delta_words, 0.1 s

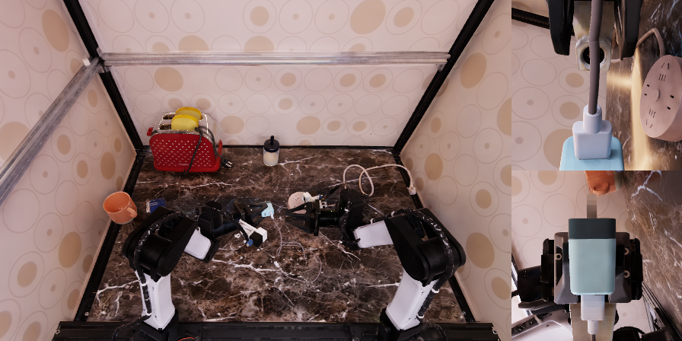R 111 747 436, -99 9 10, 7 96 -26, 29. L 28 760 466, 89 8 44, 5 96 -27, 27. Camera 885, 0 77 64, 100 -1 0

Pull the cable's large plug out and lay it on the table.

R left 21 ccw 1 open 1 L right 0 tipaway 0 close 27
